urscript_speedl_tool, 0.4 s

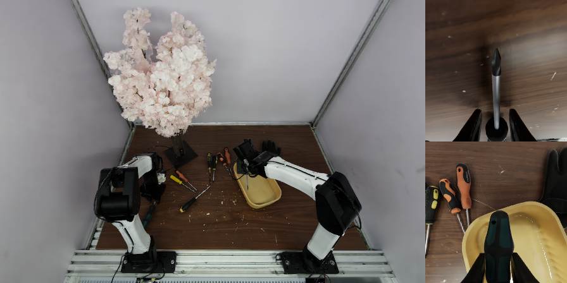R 158 766 491, 3 83 55, 100 -3 1, 27. L -268 859 361, -5 96 -26, 97 -1 -23, 33. Camera 881, 0 77 64, 100 0 0

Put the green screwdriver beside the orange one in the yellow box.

speedl(in_tool([-0.027, 0.118, -0.005, -0.05, -0.01, 0.08]), a=5) # right
rq_move(217) # right
speedl(in_tool([0.000, 0.000, 0.000, 0.00, 0.00, 0.00]), a=5) # left
rq_move(169) # left
